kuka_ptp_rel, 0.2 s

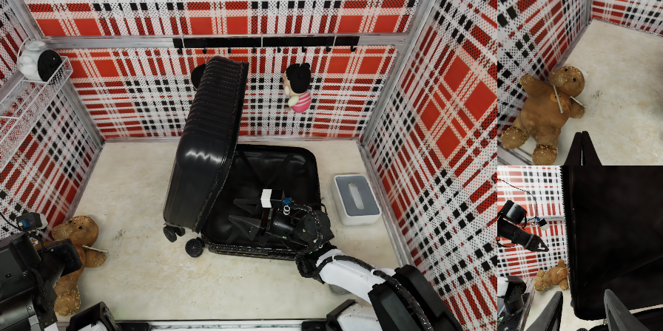R joints 30 72 21 67 -44 14, 225 -36 294, 24 95 21, 97 -24 -5, 44. L joints 29 25 51 -64 4 2, 150 372 260, 71 33 -62, 42 -91 0, 0. Camera -122 -67 885, 64 0 -77, -1 -100 -1

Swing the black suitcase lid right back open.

R: PTP_REL {A1 1.76, A2 1.17, A3 -0.16, A4 1.40, A5 0.50, A6 0.72}
R: GRIP(45.0)
